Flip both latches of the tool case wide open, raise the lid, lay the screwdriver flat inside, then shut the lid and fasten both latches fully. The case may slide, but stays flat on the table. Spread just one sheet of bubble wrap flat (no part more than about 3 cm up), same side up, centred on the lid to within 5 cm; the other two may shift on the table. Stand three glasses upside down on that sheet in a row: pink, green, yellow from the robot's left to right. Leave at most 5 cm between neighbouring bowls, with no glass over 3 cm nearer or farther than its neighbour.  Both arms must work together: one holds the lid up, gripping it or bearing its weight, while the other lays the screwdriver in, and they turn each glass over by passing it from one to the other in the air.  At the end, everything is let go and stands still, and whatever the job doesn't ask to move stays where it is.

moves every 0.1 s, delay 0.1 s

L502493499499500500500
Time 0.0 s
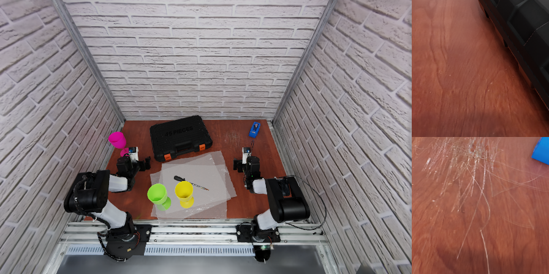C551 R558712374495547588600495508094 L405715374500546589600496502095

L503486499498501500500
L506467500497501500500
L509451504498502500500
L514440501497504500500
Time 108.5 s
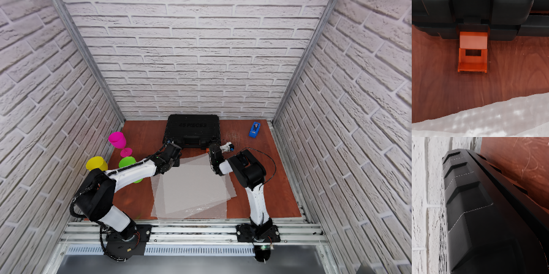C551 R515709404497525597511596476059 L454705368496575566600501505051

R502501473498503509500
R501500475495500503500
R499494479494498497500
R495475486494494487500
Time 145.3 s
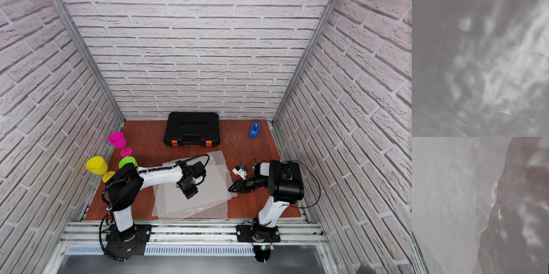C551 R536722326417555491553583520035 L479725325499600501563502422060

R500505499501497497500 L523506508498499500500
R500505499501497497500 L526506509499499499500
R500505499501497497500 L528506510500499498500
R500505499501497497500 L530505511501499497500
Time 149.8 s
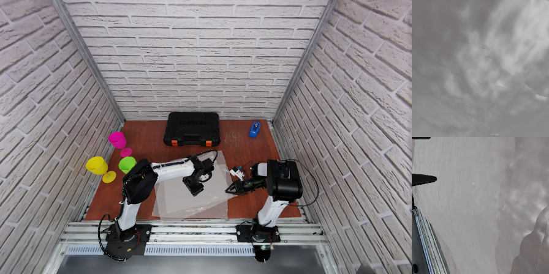C551 R531719323412546488544588518035 L484725327490599493563501422060

R498484504503510509500 L500491500
R499485506504508507500 L499483500
R500488507503507506500 L500480500
R500489507502505505500 L501478501
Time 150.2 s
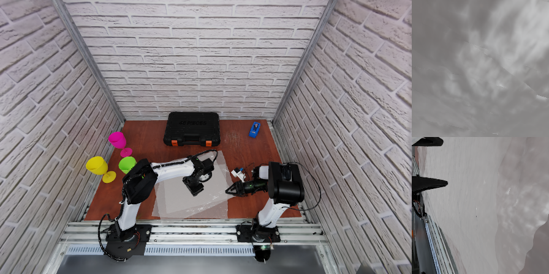C551 R531717322410542493541590515035 L484724327489599492563501422060

R499490506502505505500 L501480501
R499490507502504505500 L500484500
R499490506502504505500 L498487499
R500491506502503504500 L499487499
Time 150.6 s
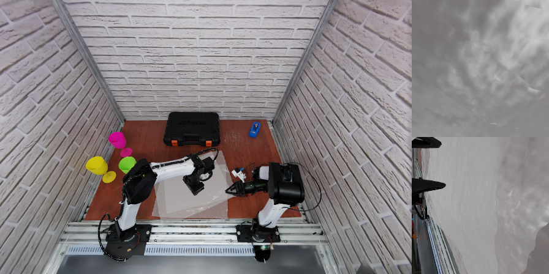C551 R531716322409541495539591515035 L485722327489599492563501422060

R500493504501502502500 L499487499
R500496502 L499487500
R500498500 L500488500
L500490500
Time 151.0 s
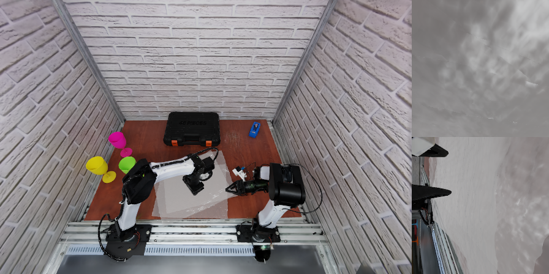C551 R530715324408538498537591516035 L484721327488599492563501422060

L500493500
L501495500
L501498500
L501500500
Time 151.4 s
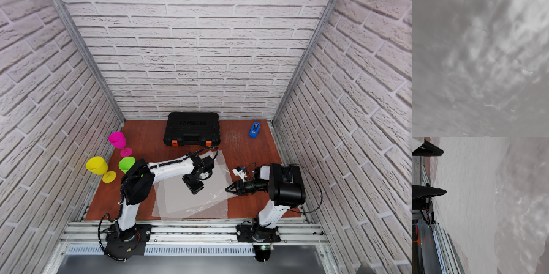C551 R530714323408538498537592515035 L484719327489599492563501422060

hold
hold
R500501501500500500464 L500493499500500500534
R500501501500500500464 L498486498499500500534
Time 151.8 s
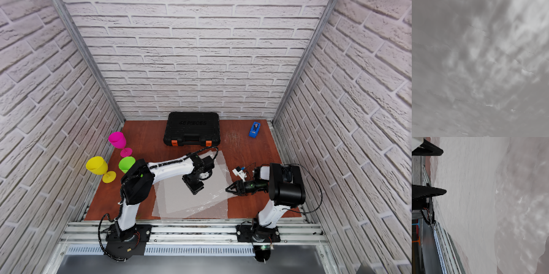C551 R530714323408538497537592515026 L484719327489599492563501422068

R500501501500500500485 L498472498499500500518
L498462499
L498465500
L497473499500500501500
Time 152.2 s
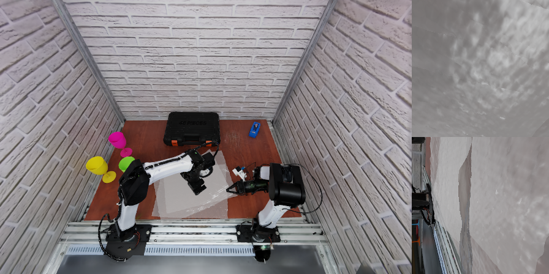C551 R530714323408538498537592515002 L485710328491599494563501422094

L495488497
L494497496498500503500
L496500497
L498500499
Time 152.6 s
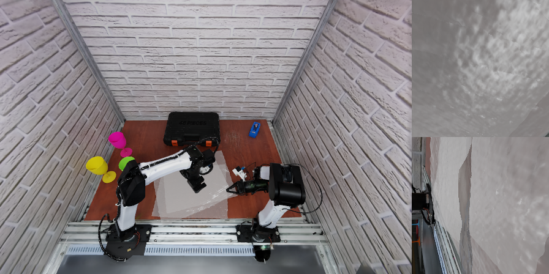C551 R530714323408538498537592515002 L485705327491599493563501422094

hold
hold
L500502500
L500502500
